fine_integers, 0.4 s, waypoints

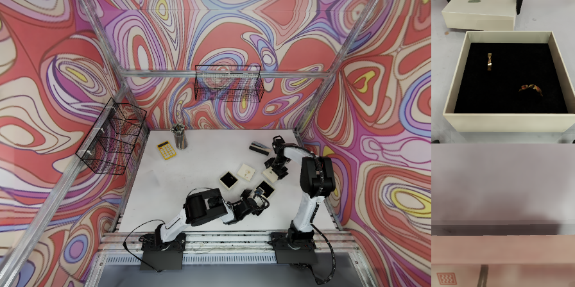R 358 -294 26, -3 0 -100, -83 -55 2, 86. L 214 -174 12, 60 -68 -43, -75 -66 -1, 91. Camera -112 67 907, 63 -1 -78, -1 -100 0
35821,-29371,2624,27601,-14797,-365,8618,21450,-17402,1218,21309,-9667,13536,9067

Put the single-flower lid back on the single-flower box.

35059,-25843,7704,28122,-14589,-405,8334,17315,-13022,7621,21802,-9846,13118,9140
